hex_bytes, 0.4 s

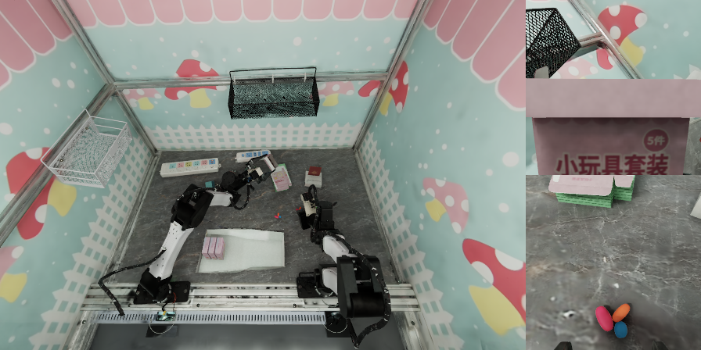R 159 869 451, -27 60 75, 94 0 35, 44. L 8 737 620, 85 -37 38, 53 62 -58, 65. Camera 922, -2 80 60, 100 2 0

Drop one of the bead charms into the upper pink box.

80280D7FF8037FF80086B7FD8037FF80080080058A
